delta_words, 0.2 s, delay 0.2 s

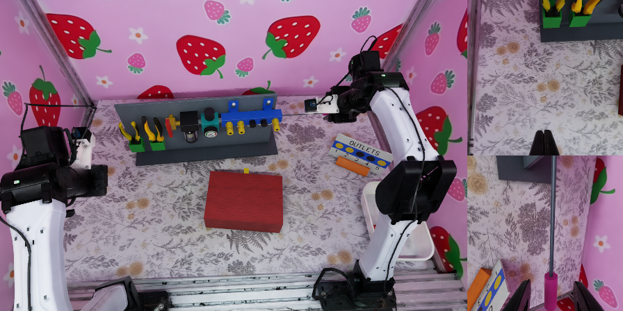R 290 655 591, -23 85 46, -8 -49 87, 42. L -321 611 325, -3 87 49, 100 0 5, 0. Camera 874, 1 84 55, 100 -1 0

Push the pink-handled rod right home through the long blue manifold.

R right 25 up 3 away 1 tipaway 1 cw 5 tipright 7 open 1 L right 0 tipaway 0
